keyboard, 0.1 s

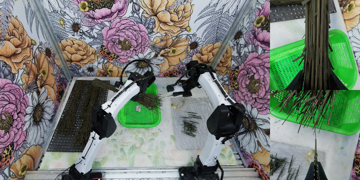R 257 661 542, -40 90 16, -21 -26 94, 7. L -18 680 555, -33 82 46, 33 -36 87, 46. Camera 865, 2 76 65, 100 -2 0

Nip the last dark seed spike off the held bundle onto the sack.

R> d17 r3 s6 x7 L> d1 x43
